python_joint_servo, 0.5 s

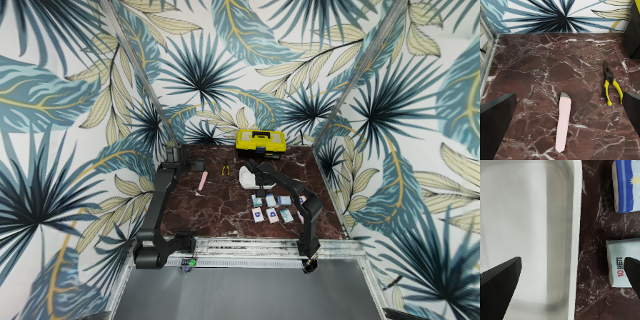R joints 39 113 90 -61 11 128, 332 -82 83, 20 -9 -97, -98 -1 -20, 85. L joints 0 70 74 -44 1 0, 354 302 285, 76 -2 -64, -1 -100 2, 86. Camera -95 40 891, 61 0 -79, 2 -100 1
right.servo_j([0.672, 1.978, 1.576, -1.067, 0.199, 2.233])
right.gripper.move(0.085)
left.servo_j([0.000, 1.222, 1.294, -0.770, 0.020, -0.007])
left.gripper.move(0.086)

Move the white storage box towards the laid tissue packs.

right.servo_j([0.683, 1.961, 1.624, -1.133, 0.199, 2.242])
right.gripper.move(0.086)
